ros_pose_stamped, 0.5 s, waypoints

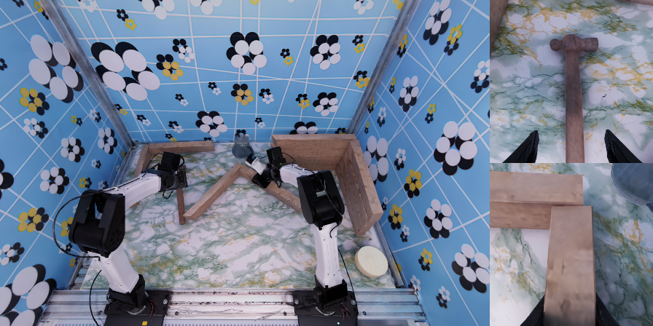R 492 -96 32, 39 50 -77, 80 -59 2, 35. L 436 257 80, 53 15 -83, 26 -97 -2, 65. Camera -118 -59 882, 64 1 -77, 1 -100 -1
right_pose: {position: {x: 0.4917, y: -0.0959, z: 0.0319}, orientation: {x: -0.839, y: -0.426, z: -0.305, w: 0.145}}
right_gripper: {position: 0.0349}
left_pose: {position: {x: 0.4363, y: 0.2569, z: 0.0803}, orientation: {x: -0.950, y: -0.121, z: -0.285, w: 0.045}}
left_gripper: {position: 0.0651}

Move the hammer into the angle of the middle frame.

right_pose: {position: {x: 0.4917, y: -0.0959, z: 0.0319}, orientation: {x: -0.842, y: -0.425, z: -0.301, w: 0.143}}
right_gripper: {position: 0.0000}
left_pose: {position: {x: 0.4612, y: 0.2591, z: 0.0439}, orientation: {x: -0.950, y: -0.120, z: -0.287, w: 0.040}}
left_gripper: {position: 0.0644}
